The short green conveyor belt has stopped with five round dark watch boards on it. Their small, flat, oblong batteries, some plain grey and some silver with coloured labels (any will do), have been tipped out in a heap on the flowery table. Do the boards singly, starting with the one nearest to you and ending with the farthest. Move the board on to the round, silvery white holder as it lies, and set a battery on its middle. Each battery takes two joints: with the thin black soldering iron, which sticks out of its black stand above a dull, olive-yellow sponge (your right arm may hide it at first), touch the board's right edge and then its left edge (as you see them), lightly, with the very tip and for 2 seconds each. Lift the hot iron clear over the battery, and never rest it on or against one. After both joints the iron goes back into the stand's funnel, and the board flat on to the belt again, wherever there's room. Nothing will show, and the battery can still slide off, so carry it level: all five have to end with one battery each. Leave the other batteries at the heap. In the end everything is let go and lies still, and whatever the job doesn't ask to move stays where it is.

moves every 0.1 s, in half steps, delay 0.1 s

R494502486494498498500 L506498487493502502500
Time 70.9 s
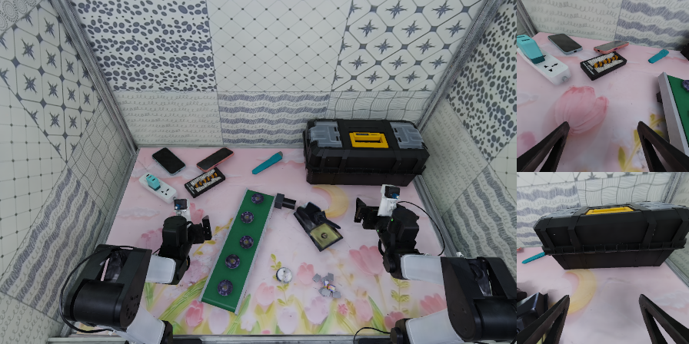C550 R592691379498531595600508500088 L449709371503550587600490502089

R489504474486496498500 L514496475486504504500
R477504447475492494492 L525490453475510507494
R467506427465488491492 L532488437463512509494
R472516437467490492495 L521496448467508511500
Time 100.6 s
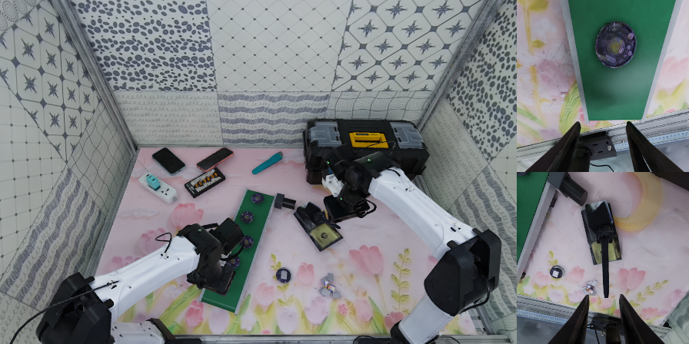C550 R557679357495599509596502529037 L471702316498600499594502466059

R489574541496494499500
R490568531498494499500
R491556520
R492550512
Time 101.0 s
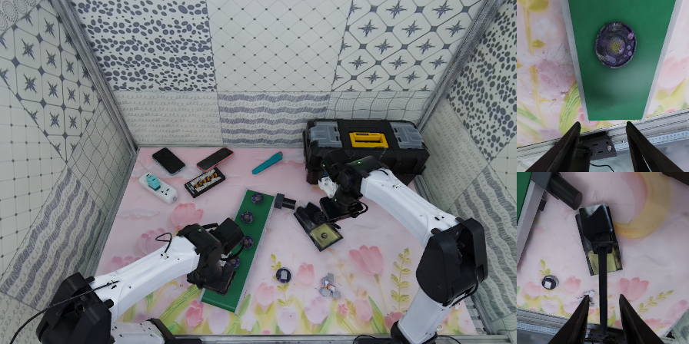C550 R557688362496600509595501530037 L471702316498600499594502466059

R493546510
R493538508
R494536506
R494536505
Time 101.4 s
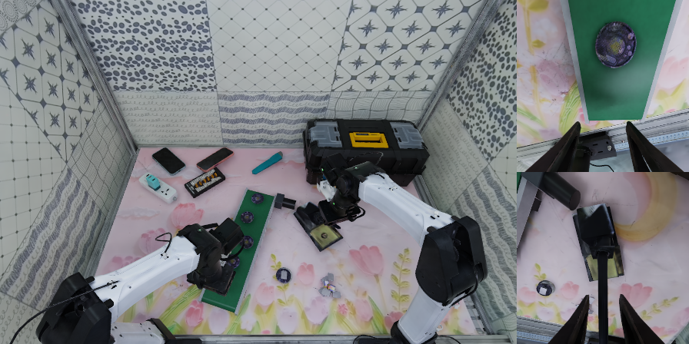C550 R557693363495599510595501530037 L471702316498600499594502466059

R497538503494496498500
R497540501494496498500
R497540501494496498500
R498532499494498498500
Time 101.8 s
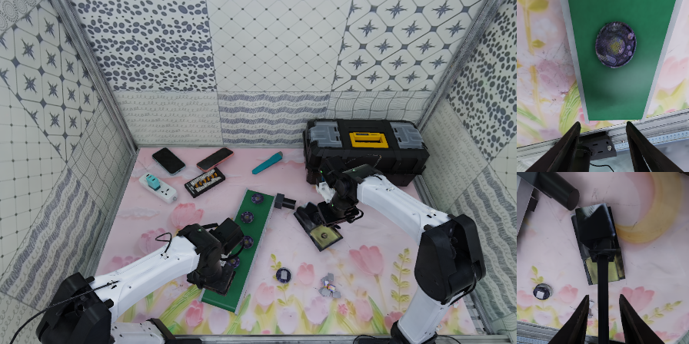C550 R557696363495599510595501531037 L471702316498600499594502466059

R497526501
R498522499
R498520499494498498500
R499522497494498498500
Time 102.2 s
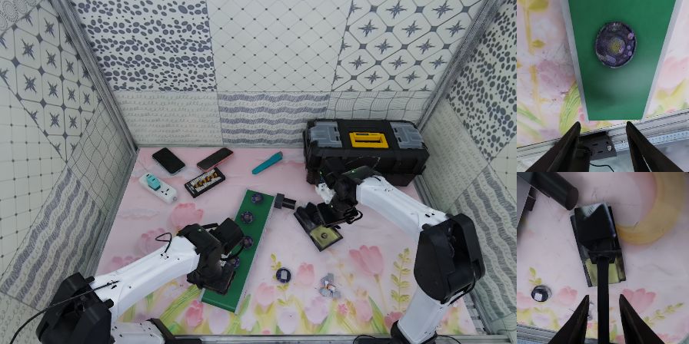C550 R556697363495599511595501531037 L471702316498600499594502466059

R499520497494498498500
R499518497
R499510497
R499504497
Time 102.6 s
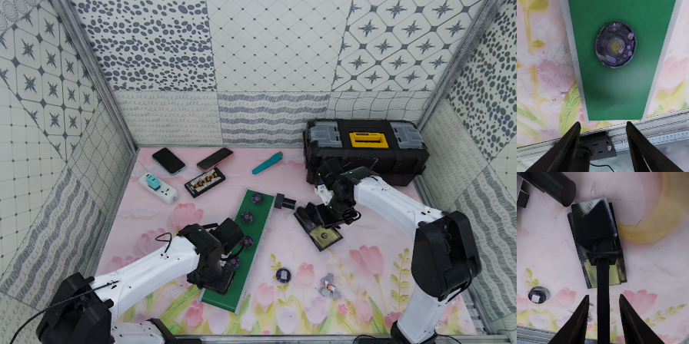C550 R556699363496600508595501531037 L471702316498600499594502466059

hold
hold
R496500499500498500487
R496500499500500500487
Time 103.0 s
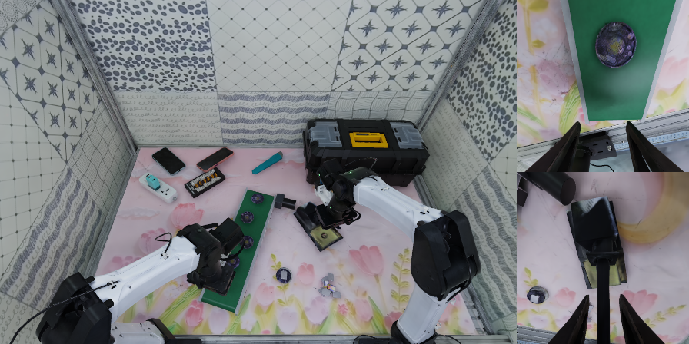C550 R556699363496600508595501531034 L471702316498600499594502466059

R496500499500500500469
R498500499500500500475
R498500499500500500487
R500500500500500500487
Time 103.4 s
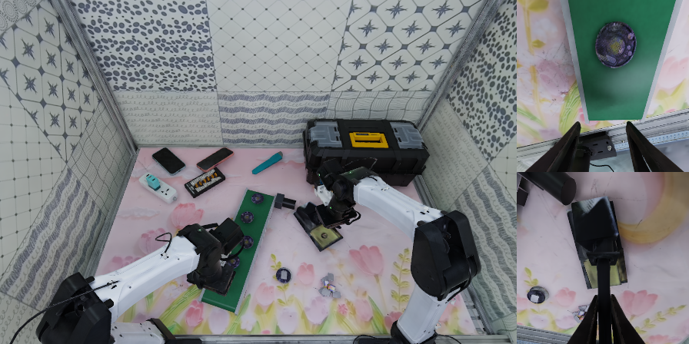C550 R556699363496600508595501532014 L471702316498600499594502466059

R500500500500500500487
R501494498
R502490494
R506482489
R507476483
R509468478
R512460470
R513454466
R513452464
R515446459
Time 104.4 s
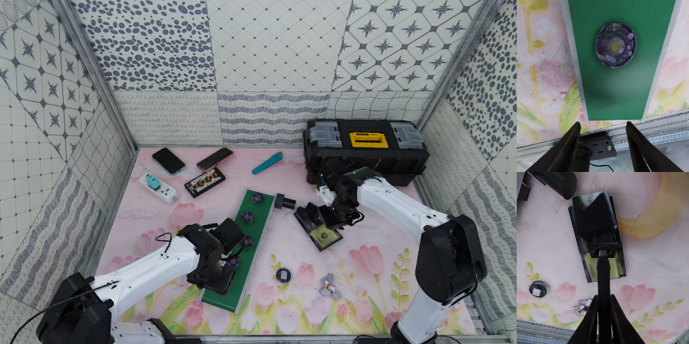C550 R558696360496600508595501532014 L471702316498600499594502466059

R516440448
R519430439
R521424433
R508430421
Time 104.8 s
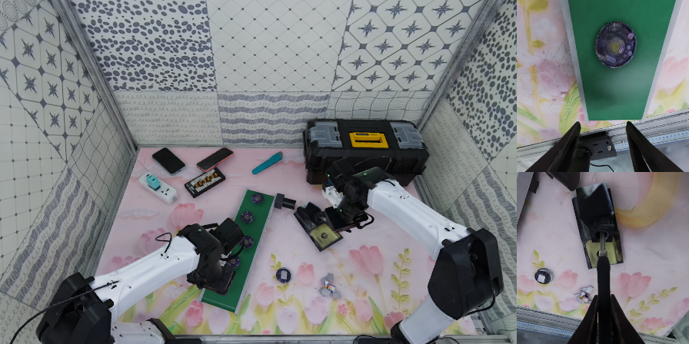C550 R560689354496600509595501532014 L471702316498600499594502466059

R494440412497500501490
R473466407
R461486412496502501490
R453500416496504501490
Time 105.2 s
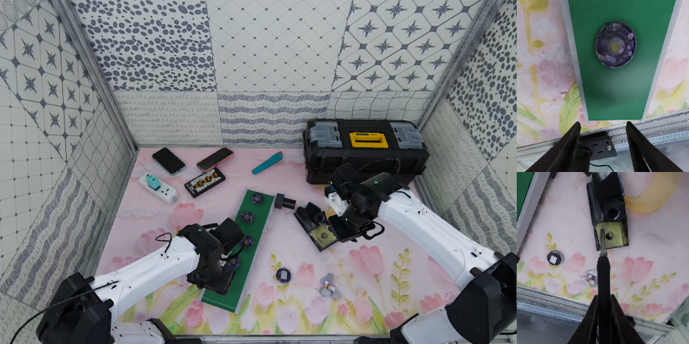C550 R557681342495600508594502535014 L471702316498600499594502466059

R467498444497508501490
R468498448499510504490
R462500446501510504490
R452504432500506506490
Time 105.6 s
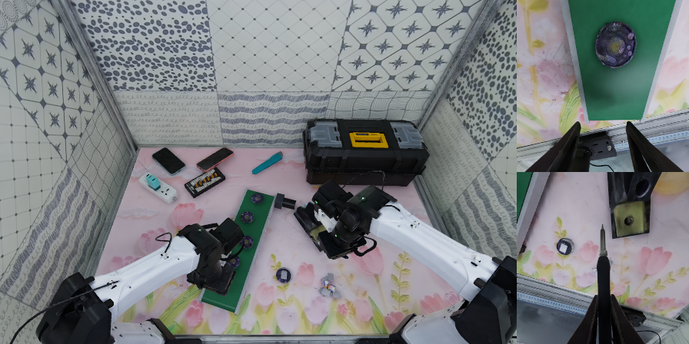C550 R551684332496600503594503535014 L471702316498600499594502466059

R461498450502506507490
R459500456504508508490
R456502453503508509490
R450506445501506509490
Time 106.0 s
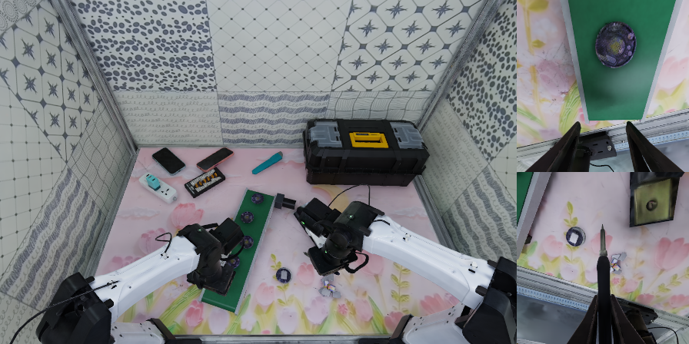C550 R544686323495600502593504536014 L471702316498600499594502466059

R458502453501508509490
R463498465501510509490
R469498471502508507490
R473498473502506507490
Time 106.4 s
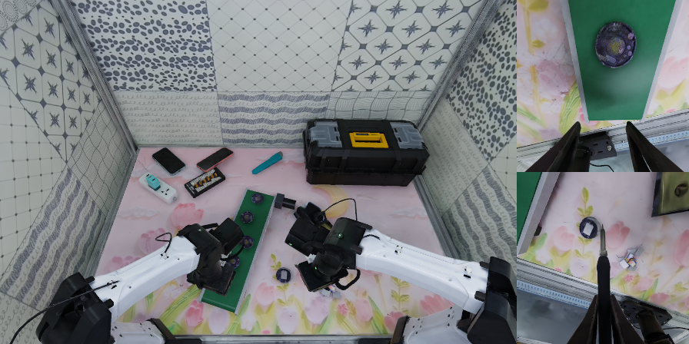C550 R537688315494600501593505536014 L471702316498600499594502466059

R478500476501506504490
R481502479501506504490
R486500485501506504490
R490506491498504499490
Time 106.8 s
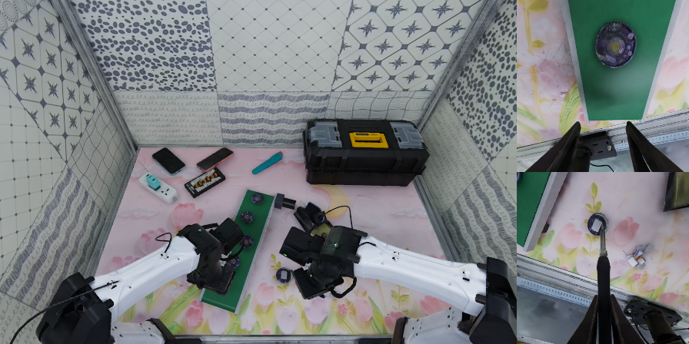C550 R534689311492600502593507535014 L471702316498600499594502466059

R495510496
R497510497497502497490
R497508497499502497490
R497506497499502497490
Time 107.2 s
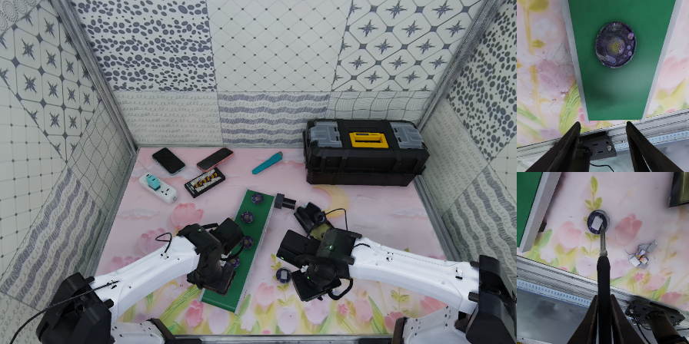C550 R534691311494600500594505535014 L471702316498600499594502466059

R497502497
hold
R497496497
R497496497
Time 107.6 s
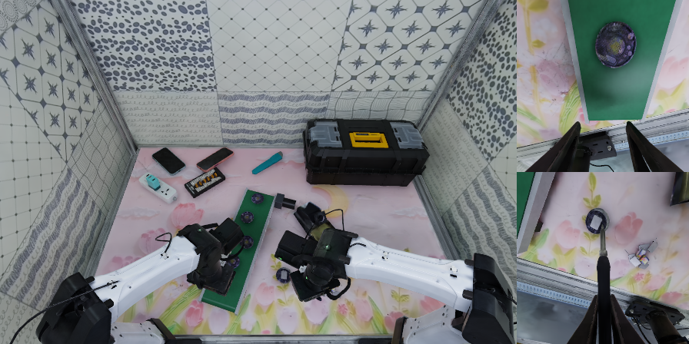C550 R534692311495600500594504534014 L471702316498600499594502466059

R497496497
R499496497
R498496499
hold
hold
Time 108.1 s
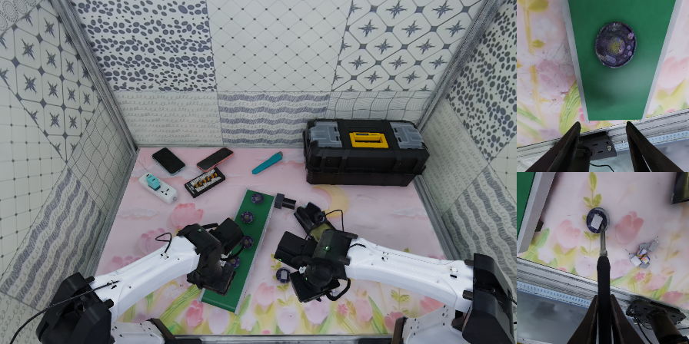C550 R533692310495600500594504534014 L471702316498600499594502466059

hold
hold
hold
hold
R499496502
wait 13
R500506500499500497490
R500510500497500495490
R500514500496500492490
R500520500496500492490
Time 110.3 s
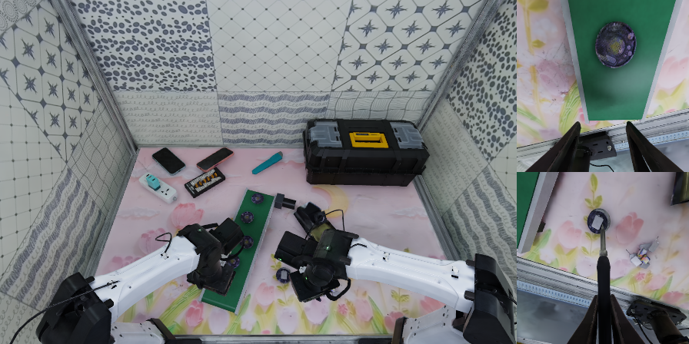C550 R533691311495600500594505534014 L471702316498600499594502466059

R503526499495500490490
R505528497495500488490
R507530498493500487490
R507528498493500487490
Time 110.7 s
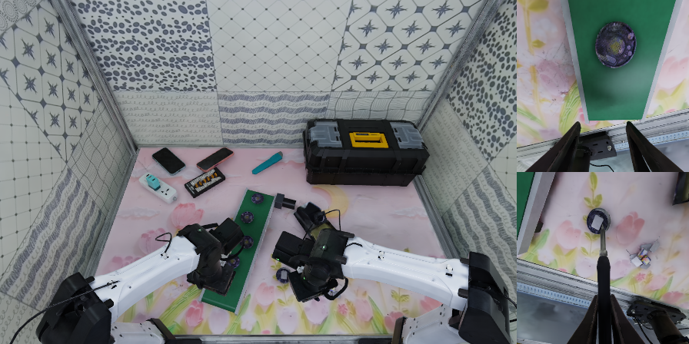C550 R533693311497600499594504534014 L471702316498600499594502466059

R505524497495500490490
R505520497496500492490
R504516499496500492490
R504516499497500495490
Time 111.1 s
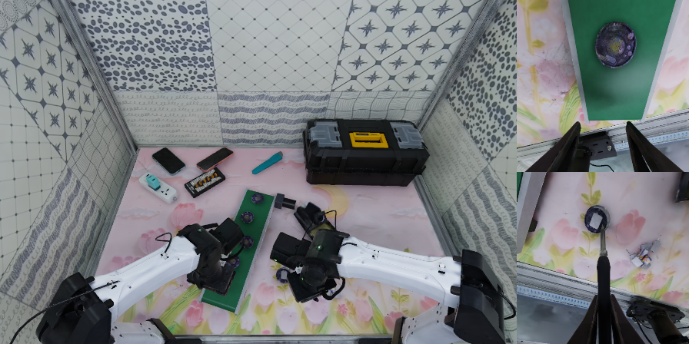C550 R533694311499600498594502534014 L471702316498600499594502466059

R505514497497500495490
R505514497497500495490
R507514498496500492490
R507512498497500495490
R505508497
R505506497
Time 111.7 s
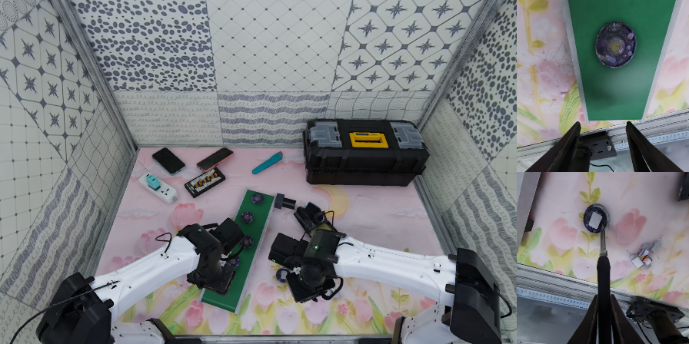C550 R533695311500600497594501534014 L471702316498600499594502466059

R505506497
R505506497
R505506497
R505504497
R505504497
R505504497
R505504497
R505504497
R505504497
R505504497
R505504497
R504504499
R505504497
R505504497
R505504497
R504504499
R504504499
R505504497
R503504497
R503504497
R504504499
R504504499
R504504499
R503504497
R505504497
R504472499
R504440499
R504426499
R500426500
R508448496
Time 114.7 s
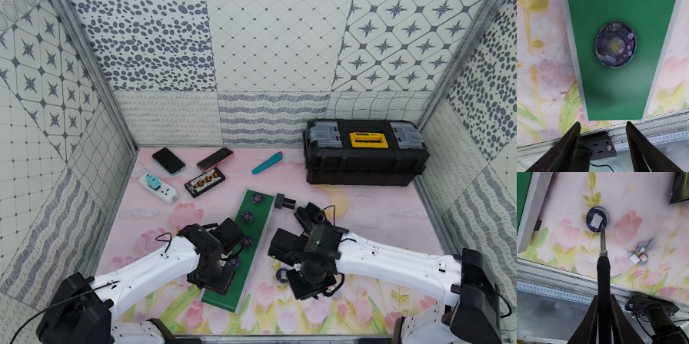C550 R532690311500600497594501534014 L471702316498600499594502466059

R512462495
R499478497501498503490
R481484500505498510490
R461494503509494518490
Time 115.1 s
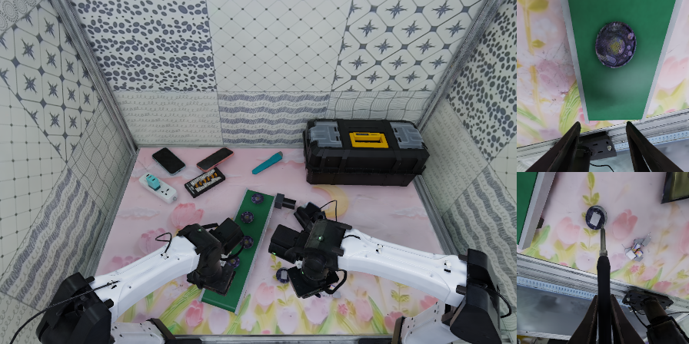C550 R533686311502600496594500534014 L471702316498600499594502466059

R450502505513492525490
R453504504513492525490
R463506505509494518490
R467500506505496510490
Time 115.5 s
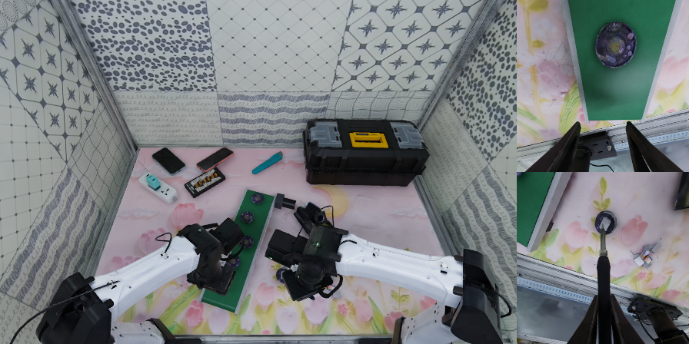C550 R529690310496600499593504536014 L471702316498600499594502466059

R474500504503498505490
R478504504
R482504503502498501490
R482502503502498501490
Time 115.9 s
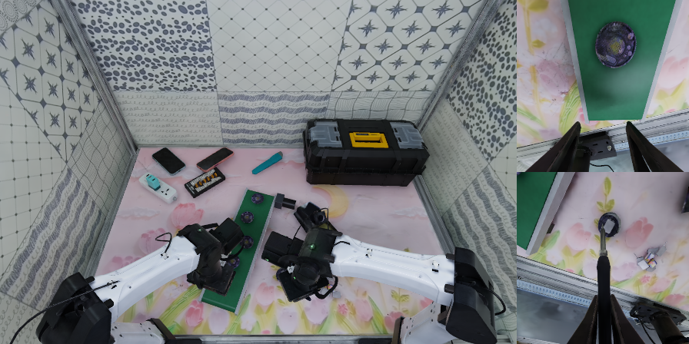C550 R527692311496600499593504537014 L471702316498600499594502466059

R485500502
R487500502502498501490
R487496502501498503490
R489494503
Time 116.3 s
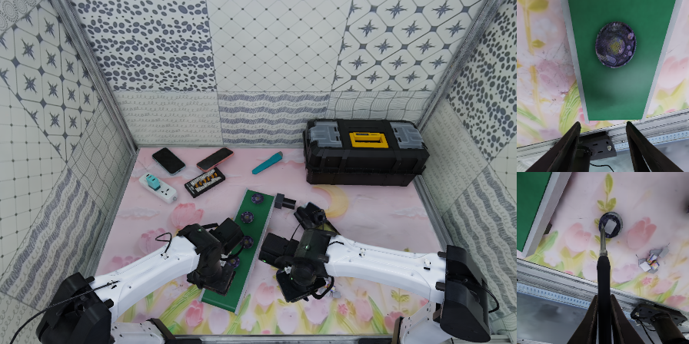C550 R526694311498600498593502537014 L471702316498600499594502466059

R489492503
R487490502
R489490503
R489490503
R489490501
R489490501
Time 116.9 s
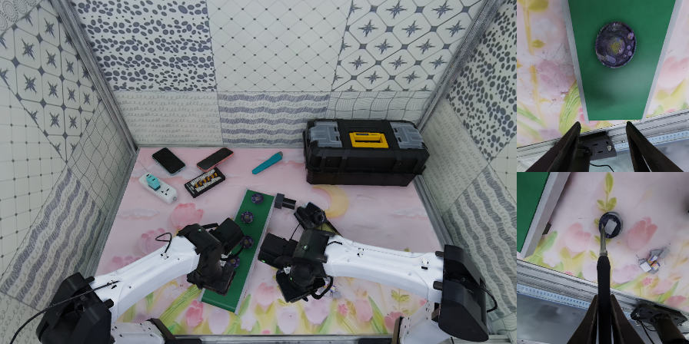C550 R526694311498600498593502537014 L471702316498600499594502466059

R491492501
R496494501
hold
hold
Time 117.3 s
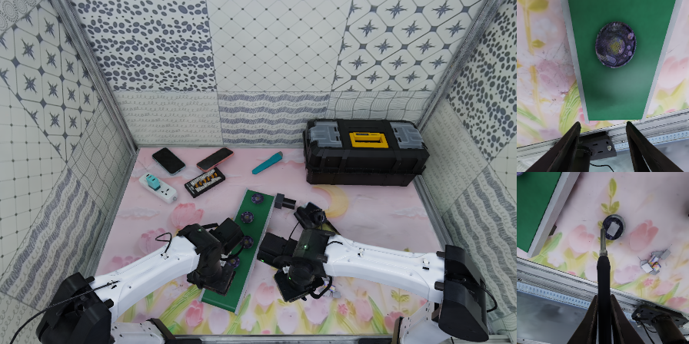C550 R525694311497600499593503538014 L471702316498600499594502466059

hold
R503500499
hold
R503502499499500497490
R503504499
R503504499
R503504499
R504504499
R504504499
R503504499
R503504499
R503502499
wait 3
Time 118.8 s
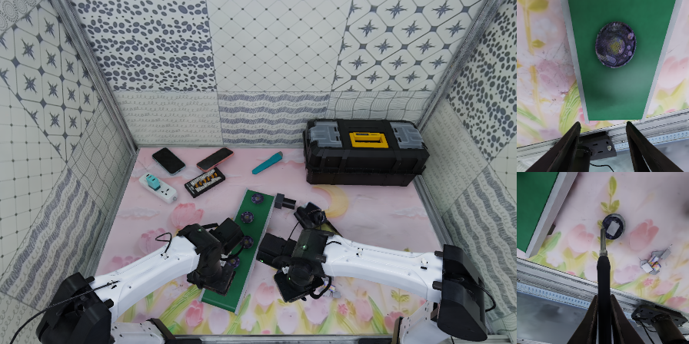C550 R525694311498600498593503538014 L471702316498600499594502466059

hold
hold
R502498501
R503498499
R503500499
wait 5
R503506499501500498490
R503512499499500496490
R503514499
R504518499498500493490
R503518499498500493490
R503518499498500493490
R503512499
R503510499
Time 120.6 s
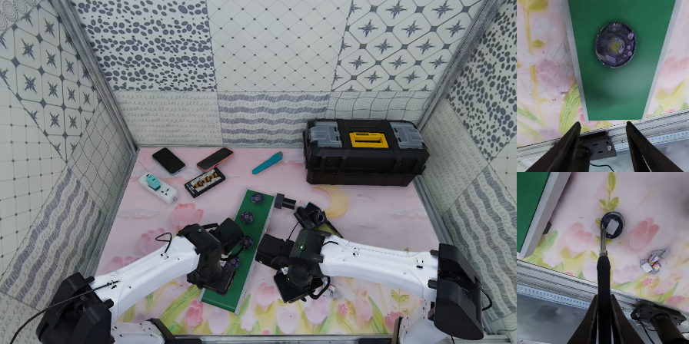C550 R525695311500600497593501538014 L471702316498600499594502466059

R503508499
R503508499
R503508499
R503506499
R503506499
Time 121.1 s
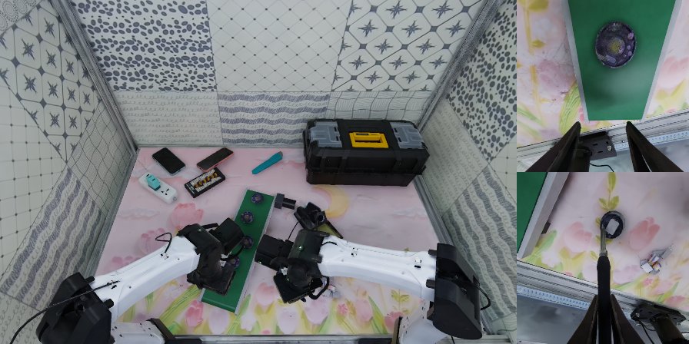C550 R525696311500600497592501538014 L471702316498600499594502466059

R503506499
R502504501
R502504501
R502504501
R502504501
R502504501
R502504501
R502504501
R502504501
R502504501
R502504501
R502504501
R502504501
R502504501
R502504501
R502504501
R502504501
R502504501
R502504501
R502504501
R502504501
R502504501
R502504501
R502504501
R502504501
R502504501
R502504501
R490472497
R479440493
R483426495
R493422496
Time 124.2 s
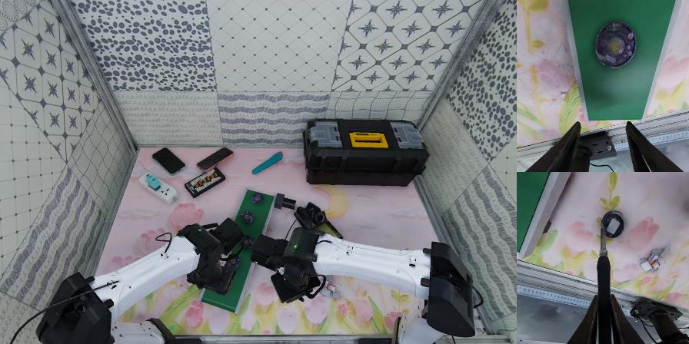C550 R523693311502600497592499539014 L471702316498600499594502466059

R511442497
R520456498
R513466500
R506466502502502507490
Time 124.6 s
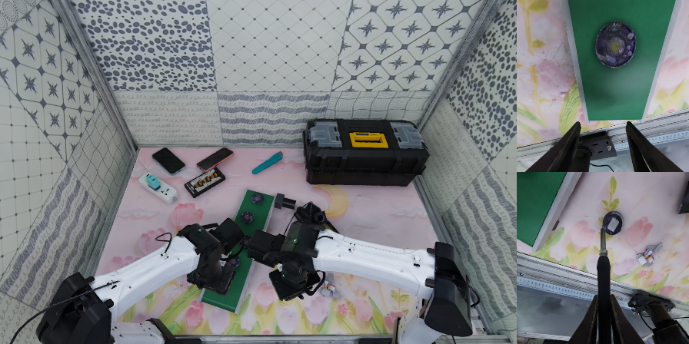C550 R524688310505600496592497539014 L471702316498600499594502466059

R499468504503502509490
R496468505503502509490
R510464516505502512490
R525460527505504512490
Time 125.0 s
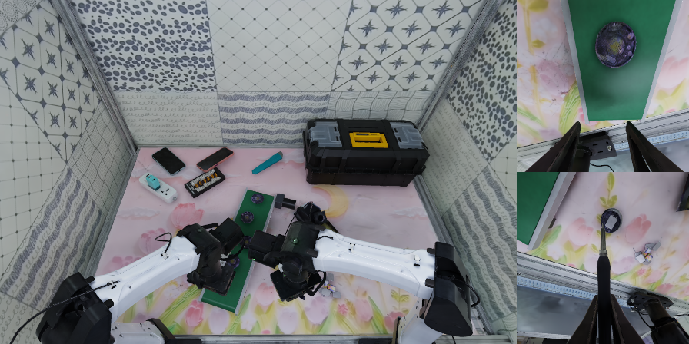C550 R524688310506600495592497539014 L471702316498600499594502466059

R548458542507504511490
R564462550506502508490
R570470545505500504490
R572474546505498504490
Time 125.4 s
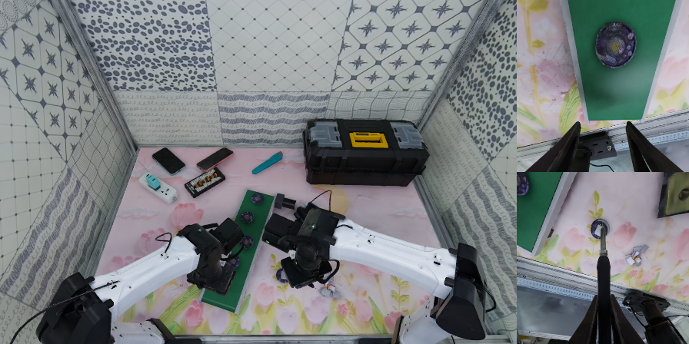C550 R531683316501600497594500534014 L471702316498600499594502466059

R574474546505496504490
R574474546507496504490
R573472548507494504490
R574474546508494502490
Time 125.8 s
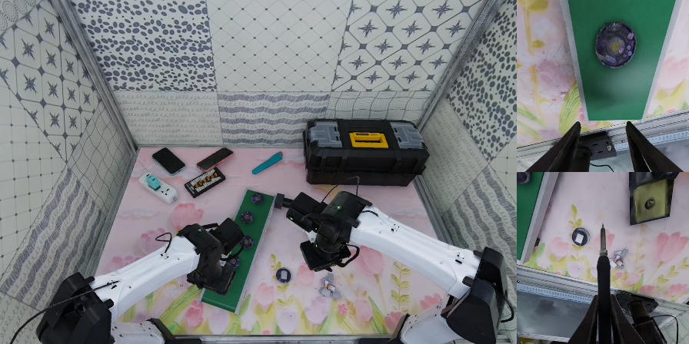C550 R542680325500600499595500530014 L471702316498600499594502466059

R572474546508494502490
R571474548508492502490
R571472548507492504490
R565472546507492504490
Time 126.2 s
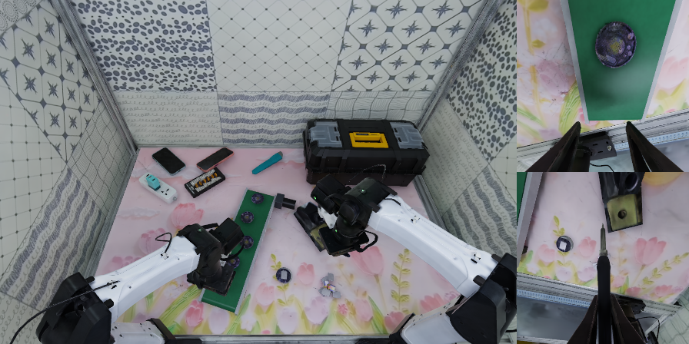C550 R554678333500600500596500528014 L471702316498600499594502466059

R554468542508492507490
R542466539510492507490
R520482536510490507490
R502498532508490507490
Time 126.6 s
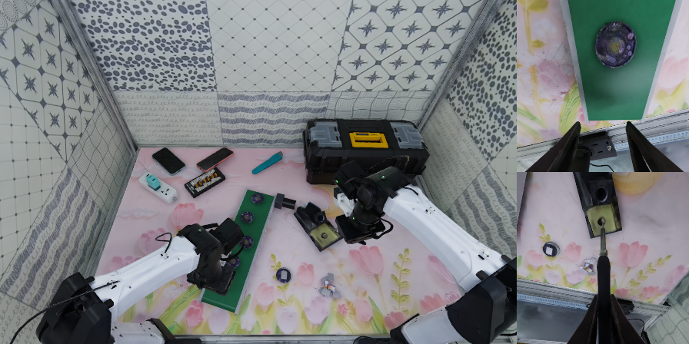C550 R564677340500600502596500527014 L471702316498600499594502466059

R490504526506492506490
R485510527505494506490
R487514529505496506490
R487510527505498506490
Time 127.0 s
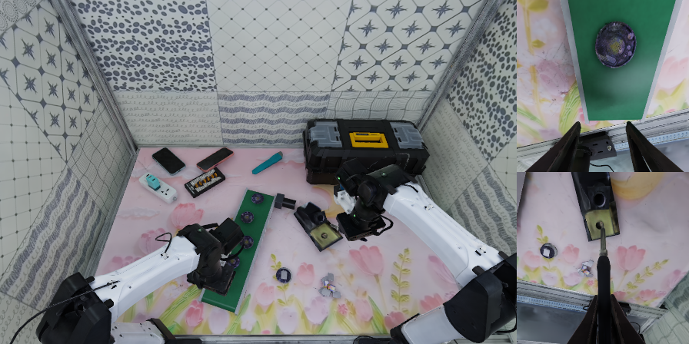C550 R564678342500600502596499530014 L471702316498600499594502466059

R489504522506498506490
R491500514506498506490
R494496511505498506490
R495496509505498506490
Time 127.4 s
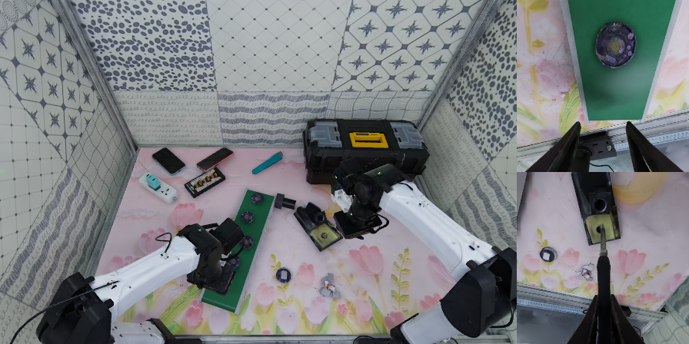C550 R563679344500600502595499530014 L471702316498600499594502466059

R494500511505498506490
R493504515505498506490
R493508515
R493512515
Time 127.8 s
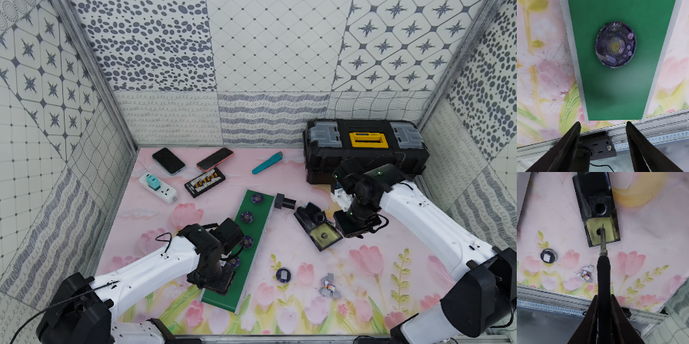C550 R563679345499600504595500530014 L471702316498600499594502466059

R494512513
R494510513
R494508511
R494508511
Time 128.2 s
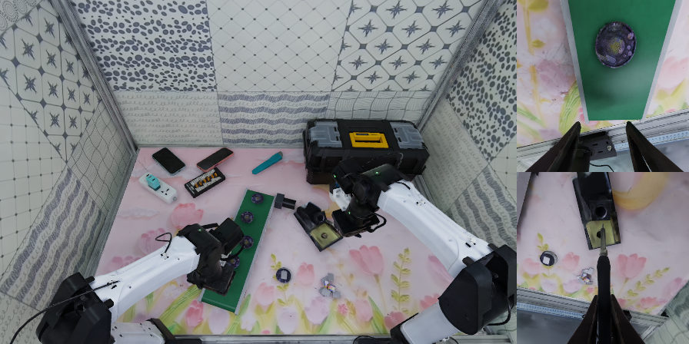C550 R562681346499600504595500530014 L471702316498600499594502466059

R498506508
R498504508
R498504506
R497502503
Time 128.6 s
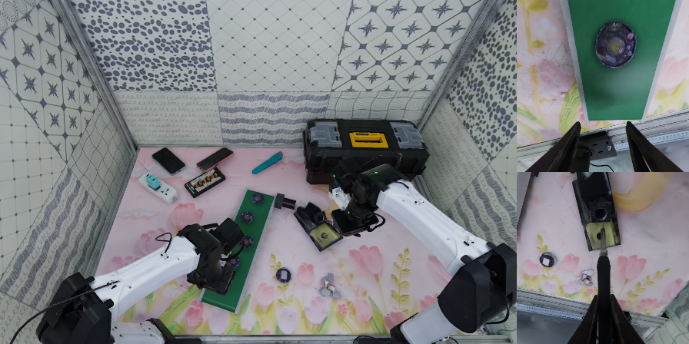C550 R562681347499600504595500530014 L471702316498600499594502466059

R497502503
R497502503
R497502503
hold
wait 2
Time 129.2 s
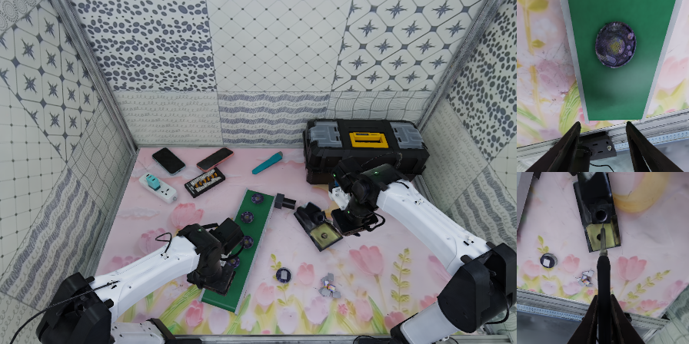C550 R562681348498600505595500531014 L471702316498600499594502466059

hold
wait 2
R497504503
R494508506
R494508506
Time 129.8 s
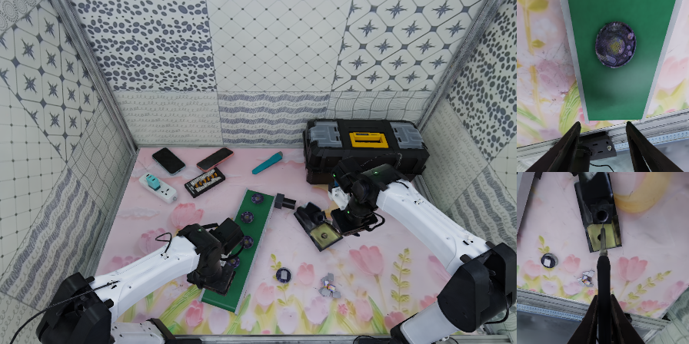C550 R562682348498600505595501531014 L471702316498600499594502466059

R493508508
R493508508
R493506508
R491508508
